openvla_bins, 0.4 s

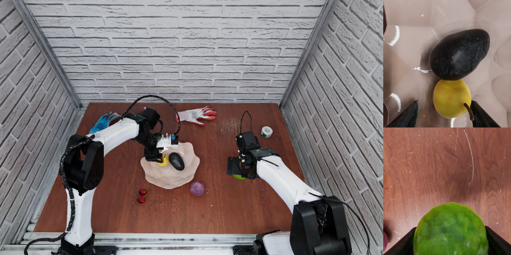R 201 172 858, 1 32 95, 99 9 -4, 74. L -138 121 944, 33 59 74, 7 77 -64, 62. Camera 870, 1 -63 -77

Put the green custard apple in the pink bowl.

104 119 125 128 128 128 150 124 108 92 128 134 127 177
